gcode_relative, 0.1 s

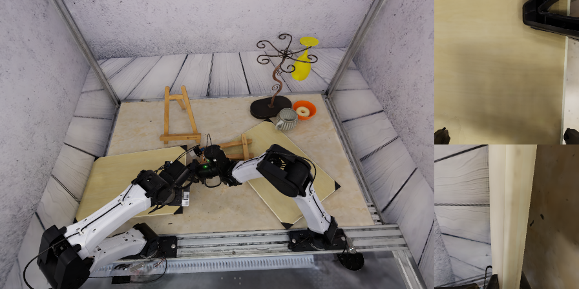R 256 196 73, 1 95 -31, -2 -31 -95, 14. L 156 226 101, 28 9 -96, -2 -99 -10, 95. Camera -149 44 891, 56 0 -83, -4 -100 -2

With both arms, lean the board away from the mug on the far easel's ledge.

T1 G91 G1 X0.0 Y0.0 Z0.0 A0.0 B0.0 C0.0 S0.0
T2 G91 G1 X0.2 Y-0.2 Z0.7 A-0.1 B-0.3 C0.0 S94.0
